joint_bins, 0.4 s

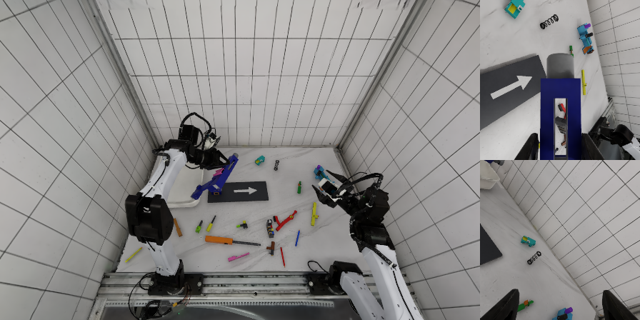R joints -8 41 34 -2 -35 -46, 290 -246 295, 88 46 -15, 43 -61 66, 70. L joints -8 104 99 -57 47 -12, 398 123 261, 20 -77 -60, -28 -63 72, 32. Camera -120 61 893, 65 0 -76, 0 -100 0

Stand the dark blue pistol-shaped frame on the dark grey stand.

130 132 112 174 106 118 185 110 113 109 143 154 125 0
